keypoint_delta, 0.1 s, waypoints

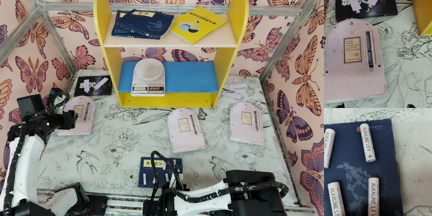R 51 822 191, 8 75 66, 99 2 -13, 31. L -377 646 412, 4 72 70, 100 0 -6, 60. Camera 848, 0 82 57, 100 1 0

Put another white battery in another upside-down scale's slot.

R500509502505495505496494507 L500501500504501499495502498
